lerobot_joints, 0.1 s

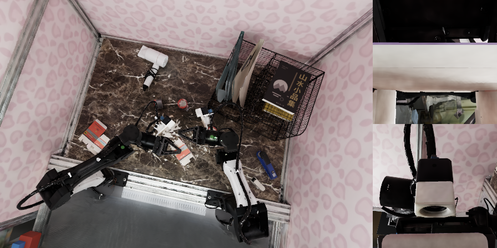R joints 21 82 43 47 -72 91, 255 -33 284, -7 100 3, 10 3 -99, 82. L joints -40 74 42 29 55 -80, 188 -32 277, -9 -100 -4, -11 -3 99, 81. Camera 159 -73 1068, 17 4 -98, 20 -98 0
{"right_j1.pos": 21.5, "right_j2.pos": 82.1, "right_j3.pos": 43.2, "right_j4.pos": 46.8, "right_j5.pos": -72.1, "right_j6.pos": 91.2, "right_grip.pos": 86, "left_j1.pos": -39.6, "left_j2.pos": 74.4, "left_j3.pos": 41.8, "left_j4.pos": 28.9, "left_j5.pos": 55.2, "left_j6.pos": -79.9, "left_grip.pos": 84}

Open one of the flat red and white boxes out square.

{"right_j1.pos": 22.1, "right_j2.pos": 82.8, "right_j3.pos": 44.0, "right_j4.pos": 47.4, "right_j5.pos": -71.0, "right_j6.pos": 92.6, "right_grip.pos": 100, "left_j1.pos": -39.0, "left_j2.pos": 73.6, "left_j3.pos": 41.7, "left_j4.pos": 28.5, "left_j5.pos": 55.1, "left_j6.pos": -80.5, "left_grip.pos": 73}
